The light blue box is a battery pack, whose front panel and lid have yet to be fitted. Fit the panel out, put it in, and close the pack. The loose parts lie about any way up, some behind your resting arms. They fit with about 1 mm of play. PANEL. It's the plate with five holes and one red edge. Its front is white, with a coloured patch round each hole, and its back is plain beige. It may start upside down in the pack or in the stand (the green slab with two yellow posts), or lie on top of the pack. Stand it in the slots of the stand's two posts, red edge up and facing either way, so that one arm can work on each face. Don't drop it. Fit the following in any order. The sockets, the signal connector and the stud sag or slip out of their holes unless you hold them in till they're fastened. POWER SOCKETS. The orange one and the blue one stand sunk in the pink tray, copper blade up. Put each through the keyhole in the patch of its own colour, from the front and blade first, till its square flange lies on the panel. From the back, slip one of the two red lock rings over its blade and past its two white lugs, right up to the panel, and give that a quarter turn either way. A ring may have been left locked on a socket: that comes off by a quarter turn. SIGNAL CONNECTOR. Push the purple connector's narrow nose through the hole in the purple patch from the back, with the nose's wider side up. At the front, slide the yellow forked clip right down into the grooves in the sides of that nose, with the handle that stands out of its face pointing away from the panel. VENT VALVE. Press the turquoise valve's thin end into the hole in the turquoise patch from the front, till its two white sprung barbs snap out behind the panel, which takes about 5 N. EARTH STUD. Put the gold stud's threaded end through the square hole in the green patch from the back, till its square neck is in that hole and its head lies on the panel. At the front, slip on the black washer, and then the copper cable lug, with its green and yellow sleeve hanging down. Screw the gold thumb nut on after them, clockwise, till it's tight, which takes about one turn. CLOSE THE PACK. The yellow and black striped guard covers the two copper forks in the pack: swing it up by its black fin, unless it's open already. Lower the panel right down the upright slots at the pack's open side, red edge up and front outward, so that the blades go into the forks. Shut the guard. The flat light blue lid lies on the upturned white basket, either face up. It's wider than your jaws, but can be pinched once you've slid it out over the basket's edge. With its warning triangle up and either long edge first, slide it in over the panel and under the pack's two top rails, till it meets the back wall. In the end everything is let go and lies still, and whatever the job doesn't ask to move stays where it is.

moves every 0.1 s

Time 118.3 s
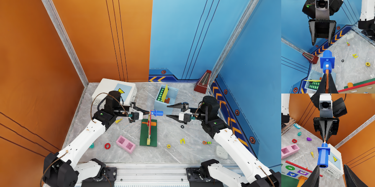C550 R536642340402509517505430571045 L513645338598518504491566426005

L501484504505499495496
L500486504504499496496
L500488503504499497496
L500488503504499497496
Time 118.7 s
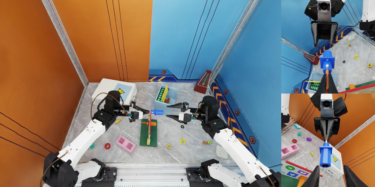C550 R536642340402509517505430571045 L513644339599517505492567426005

L499489503504499497496
L499491502503499498496
L499493502
L499495501
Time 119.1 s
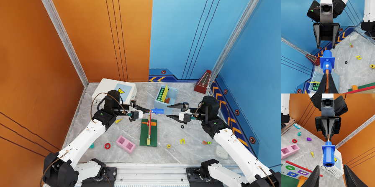C550 R536643340402509517505430571045 L513643339599515505494569428005

L499496501
L499496500
L499496500
L500497500
L500498500
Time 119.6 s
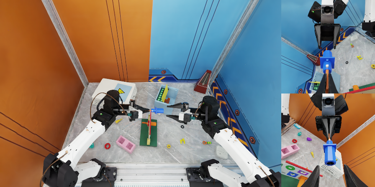C550 R536643340402510517505430571045 L513642339599514506494569428005

hold
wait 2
R492501502499500499500
R485502503
R481503505
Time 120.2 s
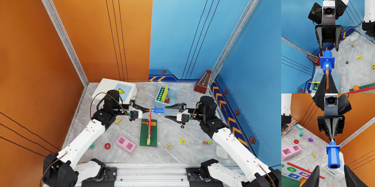C550 R533644339402511514503432573045 L513641339599514506494569428005

R484499507500503499500
R488494508502504500500
R490492508502504501500
R493490507502503501500
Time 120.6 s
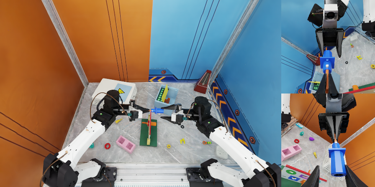C550 R529647340402514515502432574045 L513642339599515506494569428005

R493490506502502502500
R493489506502502502500
R493488505502502502500
R493487505502502502500
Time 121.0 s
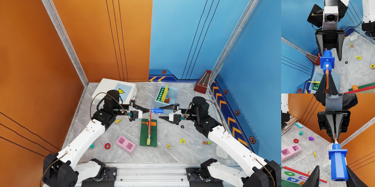C550 R527648341402514516502433574045 L513642339599515506494569428005

R494487504502501502500
R495487504503501502500
R497486504503501503500
R498486503503501503500
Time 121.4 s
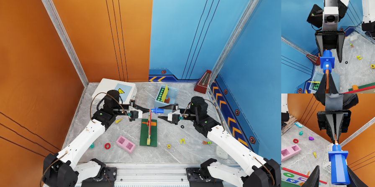C550 R526648341402514516502433574045 L513642339599515506494569428005

R498486503503501503500
R499487503502501502500
R499488503502501502500
R500491502502501502460
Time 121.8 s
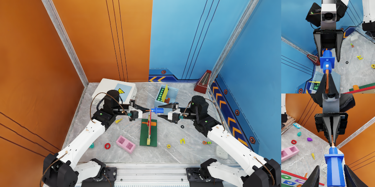C550 R525645341402512517504431573035 L513642339599514506494569428005

R500496501501500501460
R500499500500500500476
R500500500500500500476
R500500500500500500476
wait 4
L500500501500500500518
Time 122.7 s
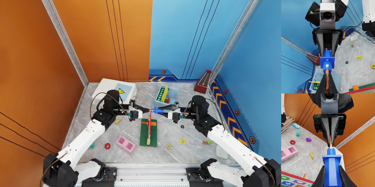C550 R525644342402512517504431572024 L513642339599514506494569428006

L500500501500500500518
L500501501500500500514
L500503500
L500504500
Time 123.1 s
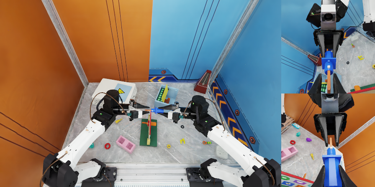C550 R525644342402512517504431573024 L513641340599514506495570429021

L500504500
L491502500
L482501499
L474500498
L472499494498503501500
R509510499496500500490 L478506490494501502500
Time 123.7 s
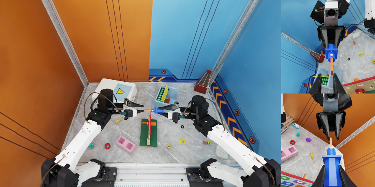C550 R525644342402512517504431573024 L505640341598514510497571429022

R517521497492500499490 L483512489490497503500
R524533494488500498490 L487518488487494504500
R527540491485500498490 L486525491484491505500
R525540488484499499490 L486530497482488506500
